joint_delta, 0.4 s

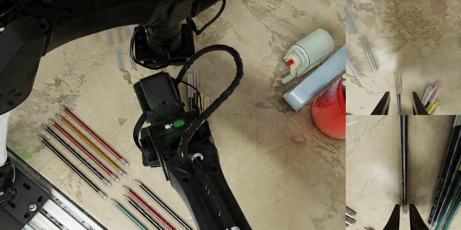R joints 59 128 99 -54 1 16, 237 84 22, 6 10 -99, 67 -74 -3, 15. L joints -16 118 88 -62 4 -58, 359 190 40, -7 -5 -100, 67 -74 -1, 29. Camera 150 14 756, 19 14 -97, 61 -79 0

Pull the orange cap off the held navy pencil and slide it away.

R502485529443500503498 L500500500500500500501
